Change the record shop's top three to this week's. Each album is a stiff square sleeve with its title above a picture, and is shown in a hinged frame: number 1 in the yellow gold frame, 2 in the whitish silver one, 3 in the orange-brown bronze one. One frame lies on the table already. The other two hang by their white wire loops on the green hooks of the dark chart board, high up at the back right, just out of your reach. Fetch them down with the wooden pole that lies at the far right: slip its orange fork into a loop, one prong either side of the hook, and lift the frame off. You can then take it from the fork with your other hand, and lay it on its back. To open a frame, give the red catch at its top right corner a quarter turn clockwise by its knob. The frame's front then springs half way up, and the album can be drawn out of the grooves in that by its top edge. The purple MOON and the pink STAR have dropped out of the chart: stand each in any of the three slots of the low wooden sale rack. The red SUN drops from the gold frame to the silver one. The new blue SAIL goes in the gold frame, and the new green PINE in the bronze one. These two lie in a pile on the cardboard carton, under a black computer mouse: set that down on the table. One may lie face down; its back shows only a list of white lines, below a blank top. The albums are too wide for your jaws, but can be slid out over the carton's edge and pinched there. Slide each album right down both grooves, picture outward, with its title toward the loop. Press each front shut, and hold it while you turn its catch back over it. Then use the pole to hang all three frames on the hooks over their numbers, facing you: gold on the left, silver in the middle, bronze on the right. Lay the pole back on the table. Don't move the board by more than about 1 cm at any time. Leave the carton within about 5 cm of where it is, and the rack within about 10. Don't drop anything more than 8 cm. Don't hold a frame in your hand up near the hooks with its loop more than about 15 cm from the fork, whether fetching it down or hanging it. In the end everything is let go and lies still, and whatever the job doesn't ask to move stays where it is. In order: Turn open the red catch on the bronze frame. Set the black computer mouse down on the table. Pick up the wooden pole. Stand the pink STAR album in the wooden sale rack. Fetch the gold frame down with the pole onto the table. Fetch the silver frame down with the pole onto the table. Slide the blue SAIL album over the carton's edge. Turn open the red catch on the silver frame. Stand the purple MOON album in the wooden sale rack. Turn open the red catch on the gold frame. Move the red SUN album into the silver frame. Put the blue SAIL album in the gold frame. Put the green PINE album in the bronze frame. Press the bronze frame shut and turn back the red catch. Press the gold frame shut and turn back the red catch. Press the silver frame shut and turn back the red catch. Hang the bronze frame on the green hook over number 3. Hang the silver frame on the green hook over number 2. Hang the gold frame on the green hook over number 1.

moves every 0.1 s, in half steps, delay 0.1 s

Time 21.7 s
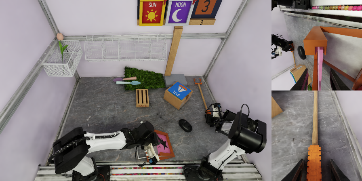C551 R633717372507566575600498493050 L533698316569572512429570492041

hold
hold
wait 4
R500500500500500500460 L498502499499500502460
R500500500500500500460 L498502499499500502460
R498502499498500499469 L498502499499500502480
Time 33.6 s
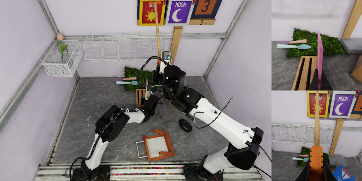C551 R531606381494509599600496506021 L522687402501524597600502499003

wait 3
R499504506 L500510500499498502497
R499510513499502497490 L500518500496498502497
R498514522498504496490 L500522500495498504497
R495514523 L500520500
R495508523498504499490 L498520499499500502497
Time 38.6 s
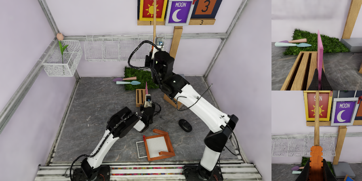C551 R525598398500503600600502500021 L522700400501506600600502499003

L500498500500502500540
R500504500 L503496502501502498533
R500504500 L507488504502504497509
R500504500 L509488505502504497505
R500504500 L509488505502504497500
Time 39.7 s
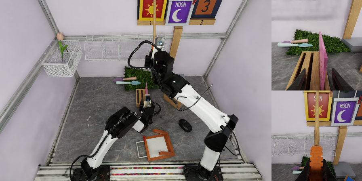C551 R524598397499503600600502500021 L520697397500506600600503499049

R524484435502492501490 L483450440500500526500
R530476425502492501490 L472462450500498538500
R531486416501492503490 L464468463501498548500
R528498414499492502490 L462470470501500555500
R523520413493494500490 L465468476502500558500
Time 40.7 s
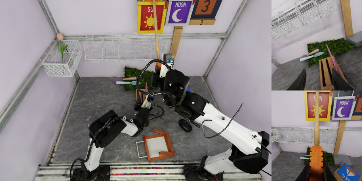C551 R527601369489507599599503511021 L513678386501502600590544498049

R517554438485502493490 L483480501499502544500
R520556437483504494490 L487478502499504547500
R522554445484506495490 L490488501500504542500
R520558444484506492490 L490486505498504546500
R523570444482506491490 L492484509497504550500
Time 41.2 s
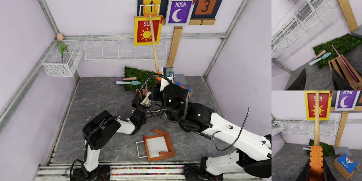C551 R526609357485516598599503514021 L510672387502501600577564498049

R524562458485508491490 L493488507498502541500
R524566458483506489490 L498478515501504543500
R526570457481508488490 L502470523502504546500
R526580455480506487490 L505458534503504552500
R526584457478506486490 L505450538504504554500
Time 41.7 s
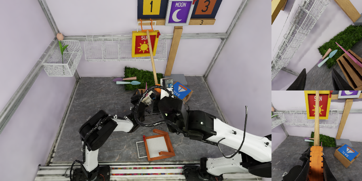C551 R525618347482526595598504517021 L508669390502502600556582497049

R531586470479508485490 L510450541503506556500
R528586477479508485490 L513456543501506559500
R527566486485506486490 L518462547502506558500
R523544493490506486490 L519468545501506552500
R521526497496504488490 L518484539499504547500
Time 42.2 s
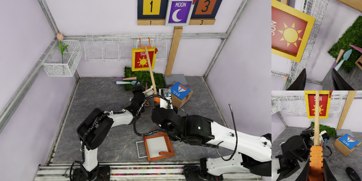C551 R526630341483538591598503517021 L509657399503500600529596499049

R520518498500506488490 L518502535496504540500
R519514500500506488490 L519518530495504535500
R521514501500506488490 L520524529494504529500
R519512500502506489490 L517524525494502525500
R515508502504504490490 L517520522496502521500
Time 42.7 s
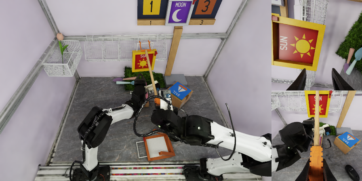C551 R527632341484541590599502517021 L510652405505499600510600500049

R513502501504504493490 L515518521496502518500
R511494502504504498490 L514518523497502517500
R510490504 L512518522497502517500
R506490501 L511522516497502512500
R503494502 L511526512496502510500
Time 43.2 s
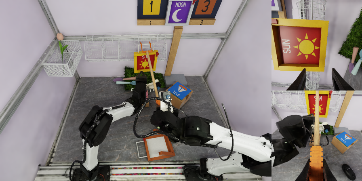C551 R529634341487541590599499515021 L511651407505500600501600500049

R500496500 L511526509497502505500
L511524509
L509522508
L508522510
L507520507
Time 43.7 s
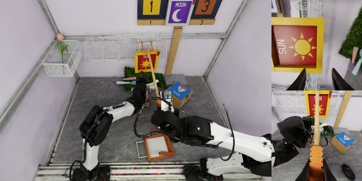C551 R529633341487540591599499514021 L512652408506501600498600499049

L504510505
hold
L500494500
L500494500
hold
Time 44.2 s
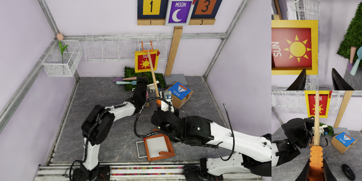C551 R529633341487540591599499514021 L513654409506502600497600498049

hold
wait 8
L498494515
L498488529499498502500
L498488541
L501502540496500507500
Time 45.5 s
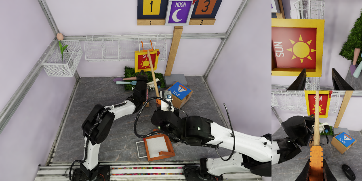C551 R529633341487540591599499515021 L512650412505499600500600501049

L503518525493502507500
L505528522490502508500
L507528519490502508500
L507522523493502507500
L504522517493502507500
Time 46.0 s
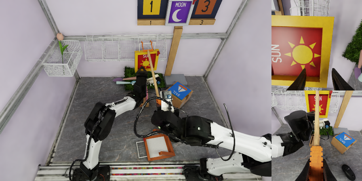C551 R529633341487540591599499515021 L512649417505498600500600502049

L502522515493502507500
L505522515491502506500
L506520518492502505500
L506522518492502505500
L503524511492502505500
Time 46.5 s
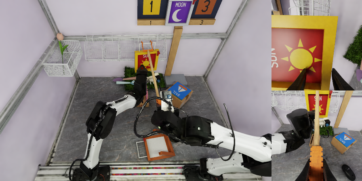C551 R529633341487540591599499515021 L513648420505498600499600502049

L503526507492502505500
L503524502492502505500
L503522502492500505500
L503524502492500505500
L503522502492500505500
L502520501495500504500
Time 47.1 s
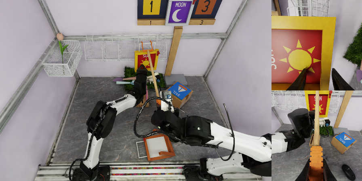C551 R529633341487540591599499515021 L513649421505499600498600501049

L502514501
L500506500
hold
hold
L500502500500500500460
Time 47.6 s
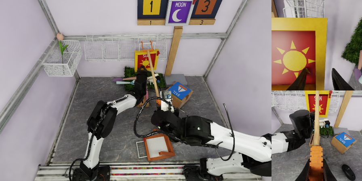C551 R529633341487540591599499515021 L513651422505501600497600499049

L501502498500500500460
L501502498500500500469
L500500500500500500484
L500500500500500500485
L500500500500500500485
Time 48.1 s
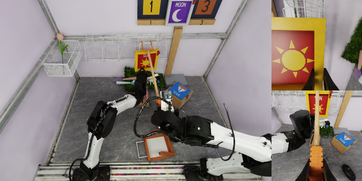C551 R529633341487540591599499515021 L513652422505501600497600499016

L500500500
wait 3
R501510503499500497490
R500518504497502493490
R510528495498498492490
R520534487498496492490
R540542466497490493490 L498496499
R558538449499486497490 L499492497
R566534447503484502490 L499490497
R567534452507486504490 L499492497
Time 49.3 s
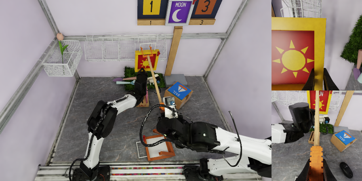C551 R534638335482540590598498520021 L513653422505503600496600498016

R563534471517494503490 L495494485495502485490
R555532483527500502490 L490498470486504473490
R556514511536510503490 L486500458479504461490
R560490537543514506490 L482484449478504451490
R555462555541516506490 L484468450482502449490
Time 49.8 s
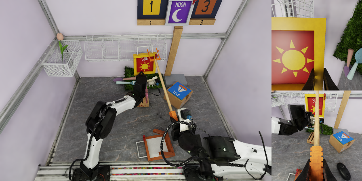C551 R546643330476528593597499525021 L511659419506512599504599488016

R551444567535514508490 L486468454483502452490
R533436561529508506490 L492480460482500456490
R517444560522498502490 L494492461480500460490
R506452558517492496490 L495498459479500461490
R504454559514488497490 L495496459478500463490
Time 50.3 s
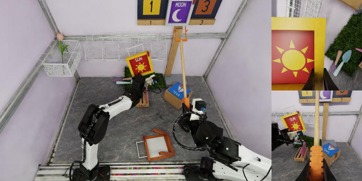C551 R560634342492508599600501508021 L509656413509519598526594479016

R497446557510486499490 L495490459480498464490
R496436556511484502490 L495488459481496462490
R495432553510482504490 L495490459480494464490
R496436556508482503490 L493494458478494463490
R495438558505484503490 L491496457478492463490
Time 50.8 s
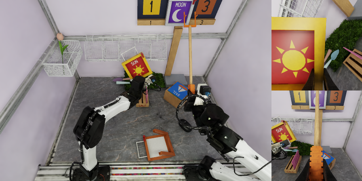C551 R568624356499504600600498501021 L508659407511532594546582467016

R491448553503484502490 L492494460479492466490
R491450553502484501490 L491496457478490463490
R492454559497486501490 L492498455475488461490
R489468545497486501490 L494494461480490468490
R486476545496486500490 L492496460478486467490
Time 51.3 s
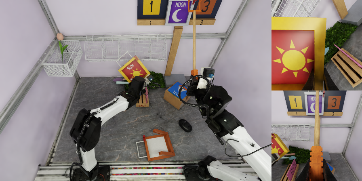C551 R571612369501502600600499499021 L507662402513543589563566459016

R488482546494488499490 L493494458477484465490
R488484558493492500490 L492494455474478458490
R484490560493492500490 L492488455474476455490
R480500556493492500490 L493484458474472455490
R481502557494492501490 L493482458472472457490
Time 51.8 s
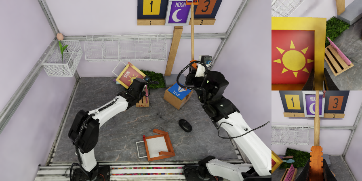C551 R571609381502506600600497498021 L505667396512556582579544458016

R485500535496492502490 L493486458474470458490
R488498516499490502490 L491490457473468460490
R490496501501490503490 L491494457471466463490
R491492499502490504490 L492494460473464464490
R491492499502492504490 L493498463473462467490
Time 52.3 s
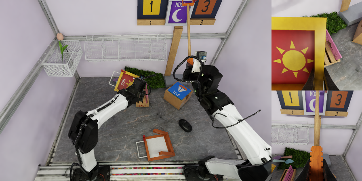C551 R569610387502509600600496498021 L504670390512567573593518469016

R492492497502492504490 L492512460470462469490
R494492499502492504490 L491520461469460471490
R495492497502494504490 L493526463466458474490
R497492498 L493534463467458477490
R498492496 L493536463468458480490
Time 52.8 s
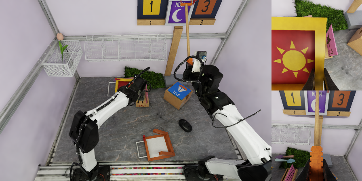C551 R569610387499509600600497501021 L504670386511575566599496488016

R499494497 L491536461468456483490
R501494498 L492534464468454483490
R502494497 L493534465469452485490
R502496497 L490534463468452487490
R502496497 L490536463469452490490
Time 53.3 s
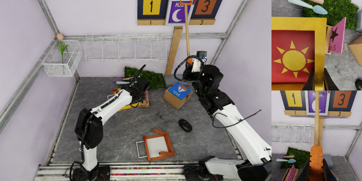C551 R568610387498509600600498502021 L504677382506585553596481520016

R501496498 L486538461469450493490
L486538461468450494490
L486538461470448495490
L486538461471448498490
L485538460469448500490
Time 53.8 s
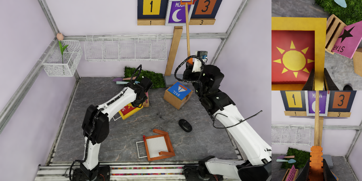C551 R568609386498508600600498502021 L505684380501591541583477550016

L486538458470448503490
L484540457470446503490
L482540456471446505490
L482540456471446508490
L481542458472448511490
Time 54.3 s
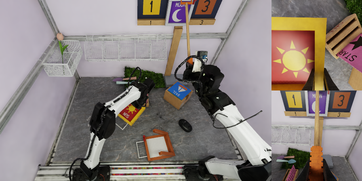C551 R568609386498508600600498502021 L506691378496596529562480576016

L480544457474452512490
L474550458475460513490
L472548462477468514490
L473540464480478513490
L471536468483486513490
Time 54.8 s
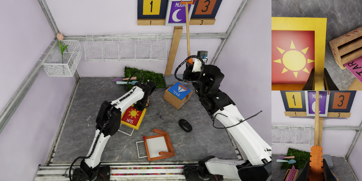C551 R568609386498508600600498502021 L506700377491598519541487590016

L470530469484492514490
L469530471487494513490
L470530472487496513490
L469530474487498513490
L470526477487498513490
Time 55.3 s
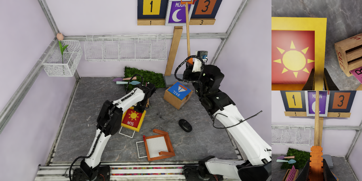C551 R568609386498508600600498502021 L506704376490598516537489592016

L470528477487498513490
L470524477487498513490
L469522474487498513490
L469518474487498513490
L467516473486498515490
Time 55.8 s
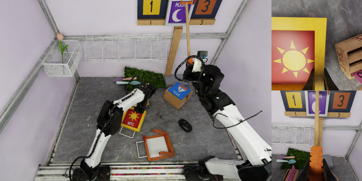C551 R568609386498508600600498502021 L506706376490598517537488592016

L467512473486498515490
L467512473486498515490
L469512474487498513490
L473510476488498511490
L478506482491500511490
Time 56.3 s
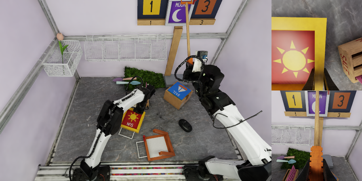C551 R568609386498508600600498502021 L504708375488598514536491593016

L486502489493500507490
L493498496
L497496501
L501492506
L505490508
